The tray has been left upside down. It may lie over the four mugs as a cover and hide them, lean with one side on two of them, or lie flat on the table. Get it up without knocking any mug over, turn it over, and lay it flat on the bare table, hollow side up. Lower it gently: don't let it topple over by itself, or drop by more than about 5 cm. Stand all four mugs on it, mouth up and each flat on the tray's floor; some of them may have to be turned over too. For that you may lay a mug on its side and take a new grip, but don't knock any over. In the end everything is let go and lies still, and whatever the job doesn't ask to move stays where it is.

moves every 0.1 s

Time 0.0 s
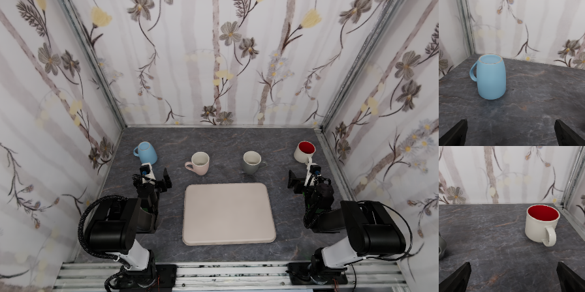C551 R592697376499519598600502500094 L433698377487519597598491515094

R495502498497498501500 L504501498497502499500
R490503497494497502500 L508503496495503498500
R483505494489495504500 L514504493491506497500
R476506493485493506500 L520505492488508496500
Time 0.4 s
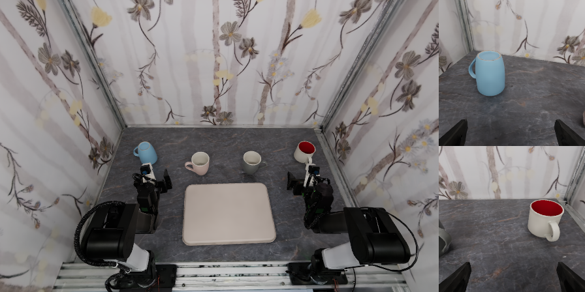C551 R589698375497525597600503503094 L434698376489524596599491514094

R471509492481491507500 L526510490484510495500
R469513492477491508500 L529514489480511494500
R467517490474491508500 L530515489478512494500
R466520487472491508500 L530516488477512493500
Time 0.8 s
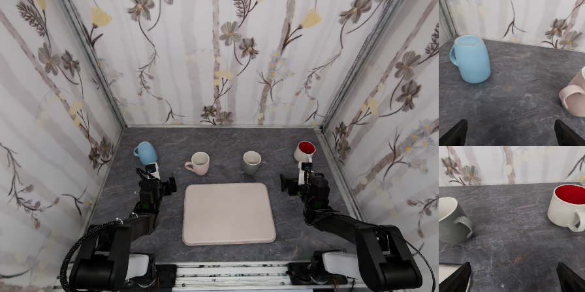C551 R580700373486542590599511511094 L442700373500538592599488505094

R466520485471491508500 L531517485475512493500
R466519483470491507500 L532518483474512493500
R465516483471492507500 L533516482474512493500
R464515482471492506500 L533514481474511493500
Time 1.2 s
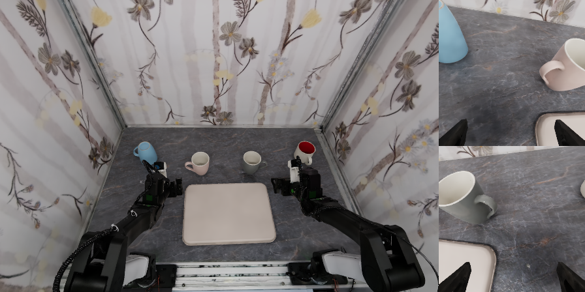C551 R569704369475562574597520517094 L451704369513558580598483497094

R465518481469493505500 L532513480474510493500
R466518480469493504500 L531512480475509493500
R477512484477496503500 L522511484480506495500
R479510484480497502500 L519511484481506495500
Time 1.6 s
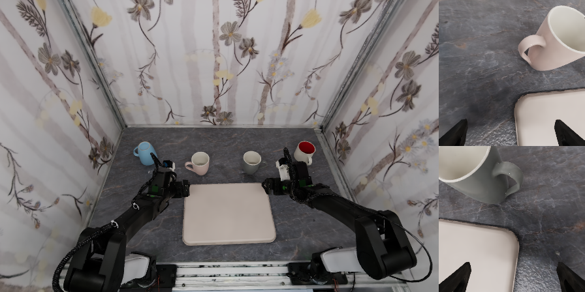C551 R560708365468578554595527517094 L460707365522572565597477493094

R481508485481497502500 L518509486483505496500
R478506489482497502500 L519505488485505496500
R483502492486498502500 L517501491488504496500
R489500493491499502500 L514500492489504497500
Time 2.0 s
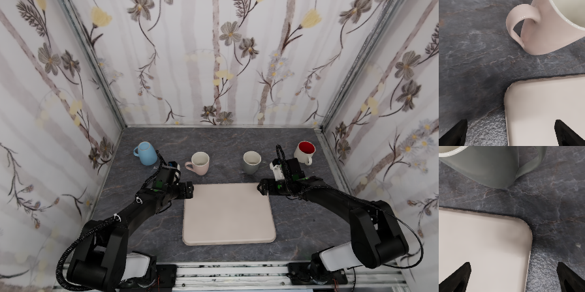C551 R555711363467585541594530516094 L464710362527580554596473492094

R494499495494500501500 L512500493490503497500
R495498498497500501500 L513500494491503497500
R495496500 L513500493491503497500
R495496502 L512499494491503497500
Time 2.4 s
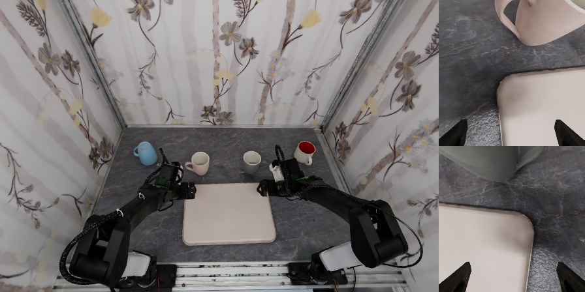C551 R555711361467586538594530515094 L467711360529584546595471492094

R496495502 L512498495492503497500
R496496502 L511498496493502498500
R497498501 L508497496495501498500
L506497497497501498500
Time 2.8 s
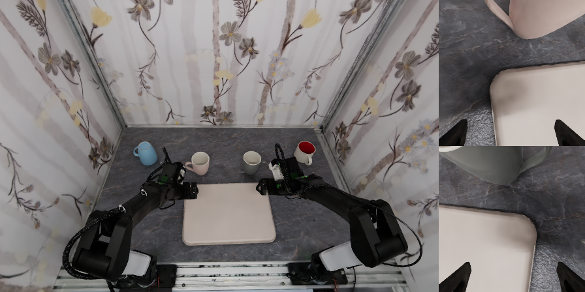C551 R554710362466586538594531515094 L469712359531586541595470492094

L504496499
L504495500
L503495500
L503495500
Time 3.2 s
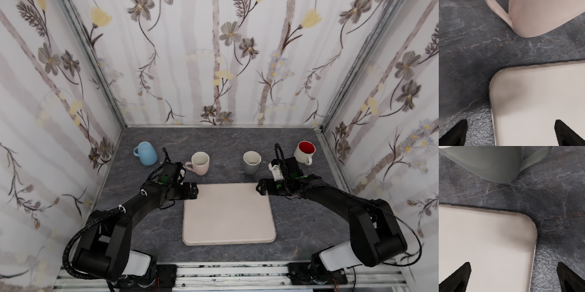C551 R554711362466586537594531515094 L469711359531586540595469492094

L503496501
L502496501
L501498500
hold
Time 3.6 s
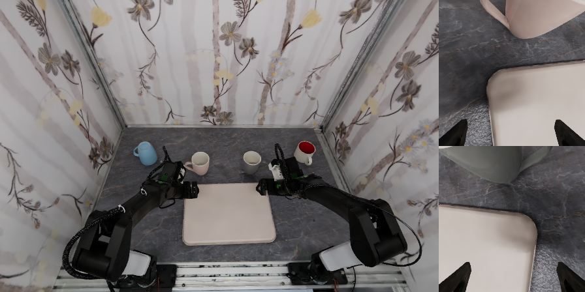C551 R554710362466586537594531515094 L470710359532586540594468492094

hold
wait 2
R500503500 L501504501
R499507500 L502508501
R497514500 L503515501
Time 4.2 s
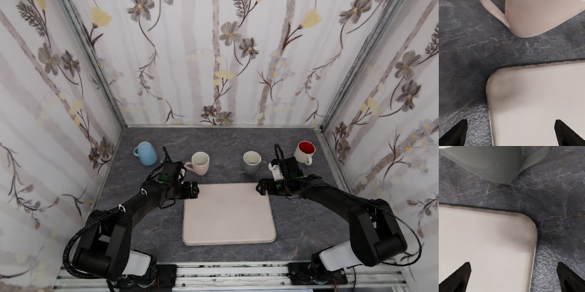C551 R554711362466586537594531515094 L470711359532586539594468492094

R497520500 L503520501
R498519498 L501520499
R500520497 L500520498
R500517498 L500518499
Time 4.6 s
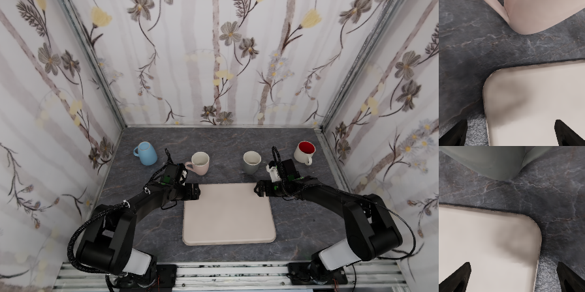C551 R552715362465586537594531515094 L471715359533586539594468491094

R501517498 L500517499
R502514497 L499515498
R502513497 L498514498
R502513497 L497515498
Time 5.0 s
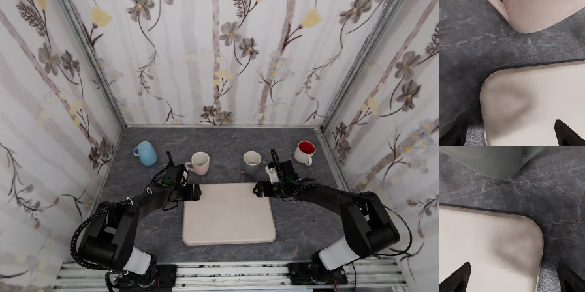C551 R551717363465586538594532516094 L472717360534585540594467491094

R503513496 L497514497
R504515495 L497515497
R504515495 L497515497
R504513496 L497514497
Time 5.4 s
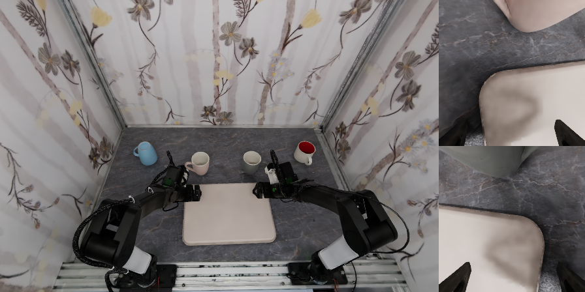C551 R551719363465586538594532516094 L472719360534585540594467491094

R504511496 L496512496
R503508496 L496509497
R504508495 L496508497
R504508495 L496509496
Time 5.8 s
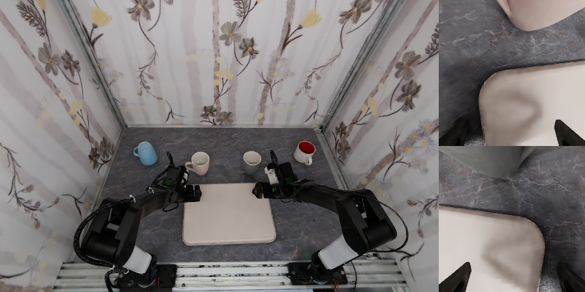C551 R551720363464585538593532516094 L472720360534585540594467491094

R504508495 L496509496
R504507495 L496508496
R504507495 L497507496
R504507494497501499500 L497507495497500502500
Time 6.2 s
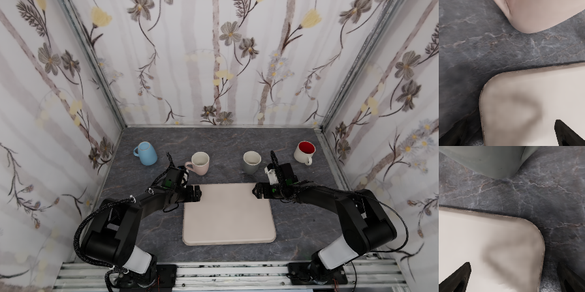C551 R551720363464584540593532516094 L472720361534584542594467490094

R504507493497501499500 L497507494497500502500
R503507493496501499500 L497507494496500502500
R503506493496500499500 L497507494496500502500
R503507493496500499500 L497507494496500501500
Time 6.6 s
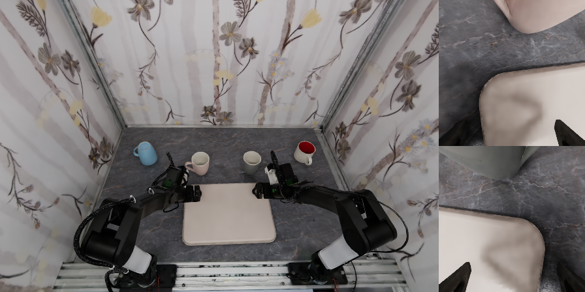C551 R551720363464584540593532516094 L472720361534584542594467490094

R503507493496500498500 L498506494496500501500
R501506493496501498500 L500506494497500501500
R499505493496501498500 L502506494497500501500
R495504493496501499500 L505505495496500501500
R492503493496501499500 L508504495496500501500
R491503493496500500500 L509504496496500500500
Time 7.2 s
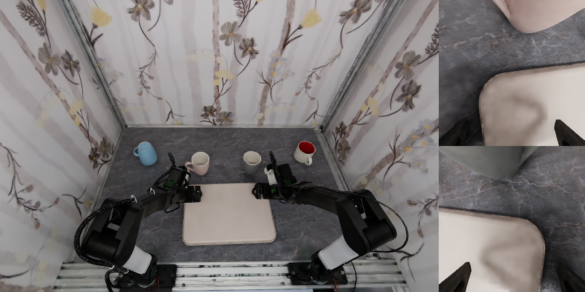C551 R551720363467585541594530515094 L472720361531585543595470490094

R489502494496500501500 L510503495496500499500
R487500494496498503500 L513501496496501496500
R484499495496497505500 L516500496496502495500
R478496495497495508500 L521496496497504491500
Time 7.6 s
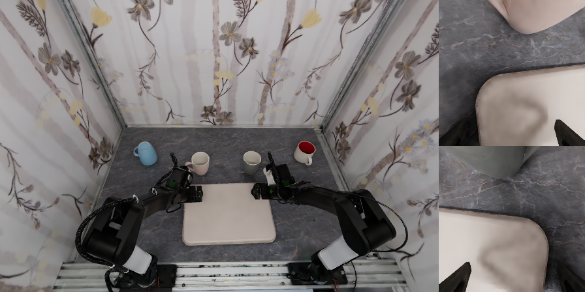C551 R550720363467585541595529514094 L474720361530585543595472491094

R474492496497493510500 L526493497498507489500
R471490496498492512500 L528491497498508487500
R470488498499491513500 L530489498499509486500
R471487499500491513500 L529488498499509486500
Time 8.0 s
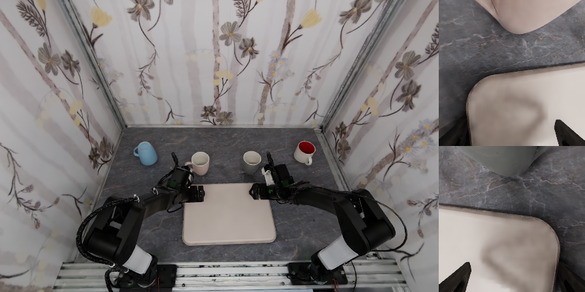C551 R548720362465584540594532516094 L475720361532584543595469489094

R468486499500490514500 L531486499500509485500
R467483500502490514500 L533483500501510485500
R466479501503490515500 L534480501503510484500
R465474502506490515500 L535474502506510484500
R465469502509490516500 L535469502508510484500
R465462500512490516500 L535463500512510484500
R465455499516489516500 L535456499515510484500
R465447499519489515500 L535448499519510485500
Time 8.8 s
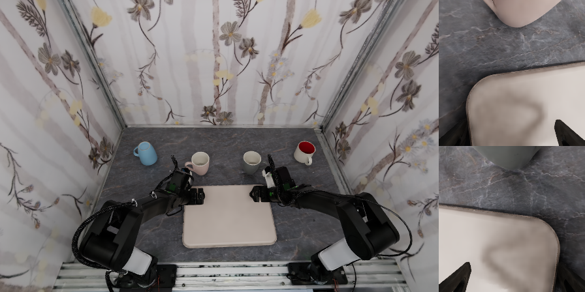C551 R548720359464584541593532517094 L476720358533583544594469488094

R465439504523490516500 L534439504523510485500
R464431507528490516500 L534432508527509485500
R464438511525490516500 L533438511524509485500
R465436510526490516500 L533437511525509485500
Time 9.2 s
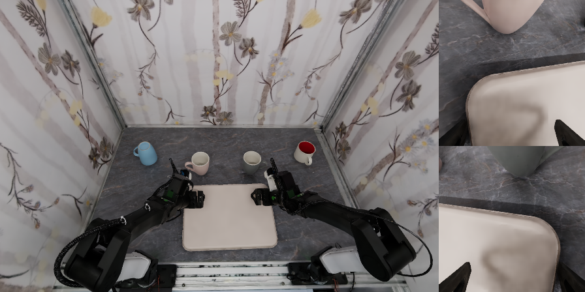C551 R548714356464579550593530521094 L476714355533578553594471484094

R465433509527490516500 L533434510527509485500
R465437510525490516500 L533437510525510485500
R465432509527490517500 L533433509527510485500
R465431510529489516500 L533432510529510485500
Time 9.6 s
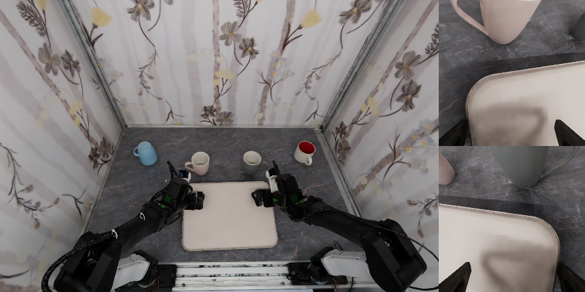C551 R548708355463573558593527524094 L476709353533572561594473481094

R466435509526489516500 L533436510526510485500
R466431510528489516500 L533432510528511485500
R465437511525488516500 L533438512524511485500
R465438516524488515500 L532439517524512486500
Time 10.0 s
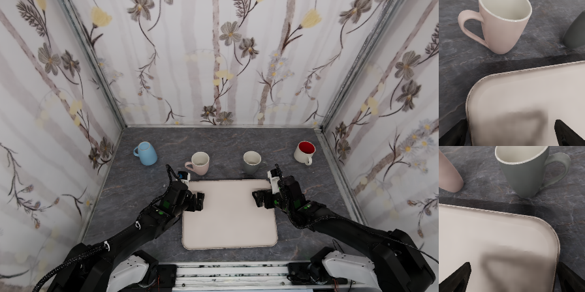C551 R548704355463566565593525527094 L476704353533566568594475478094

R465439523523488515500 L532440523523512486500
R464441531522487514500 L533442532521512486500
R464443529520487514500 L533444529520512486500
R464441524519487515500 L533442524519513486500
